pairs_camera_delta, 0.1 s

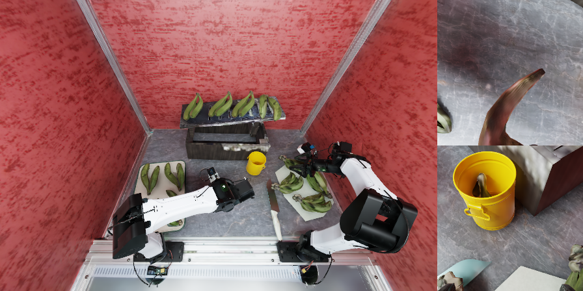R 372 87 730, -64 0 77, 62 -59 52, 66. L 7 203 676, -9 8 99, 90 -42 12, 24. Camera 797, 1 -63 -77

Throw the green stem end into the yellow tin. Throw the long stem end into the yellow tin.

R: position x=+8 y=+7 z=-15 rotation rx=+1.5 ry=+0.4 rz=+0.5 grip=+1 | L: position x=+25 y=-37 z=+10 rotation rx=+10.0 ry=-1.2 rz=+5.6 grip=-11
